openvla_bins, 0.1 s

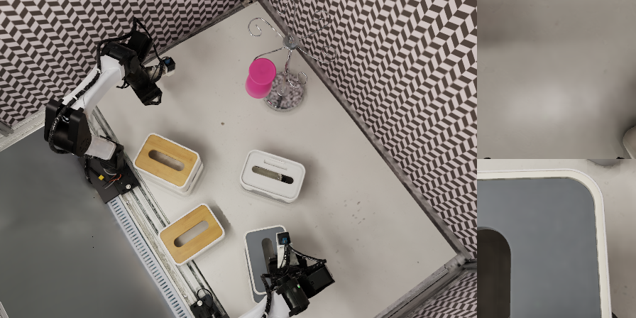R 126 273 1222, -7 -30 95, 98 -18 2, 46. L -270 -204 1360, 21 29 93, 55 75 -36, 68. Camera 1380, 0 -26 -96

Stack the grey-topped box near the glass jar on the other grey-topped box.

128 131 127 129 130 128 2 128 128 128 128 128 128 182
